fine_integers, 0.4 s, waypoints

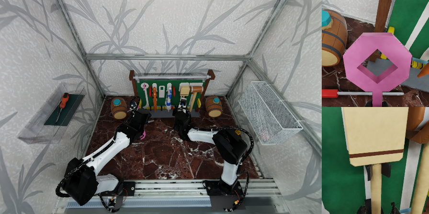R 453 -89 224, 97 -25 -1, -25 -97 -1, 25. L 367 199 219, 86 16 -49, 26 -96 14, 8. Camera -116 67 883, 64 -1 -77, -1 -100 1
45273,-8891,22370,20980,-2790,20910,2530,36701,19860,21943,-26652,-4636,-15762,753

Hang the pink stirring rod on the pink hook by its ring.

45275,-8924,22373,21048,-2697,20904,2690,41678,16327,27943,-23570,-2005,-20776,0
